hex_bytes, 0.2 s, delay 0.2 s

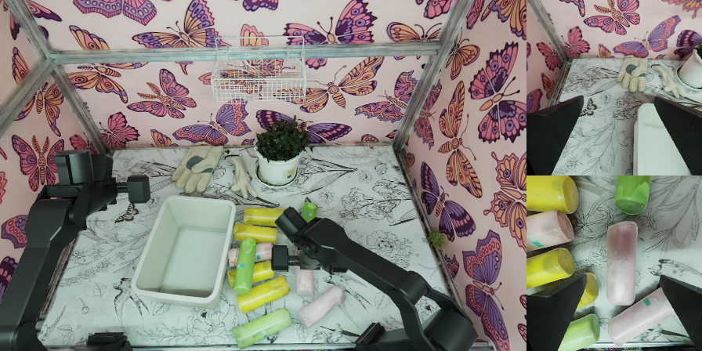R 104 796 338, 0 98 20, 100 0 -4, 86. L -359 599 471, 0 62 79, 100 -1 0, 86. Camera 883, -1 77 63, 100 1 0

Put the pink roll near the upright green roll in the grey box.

7FA80E8A68008028081E08167F27EF80580679E014
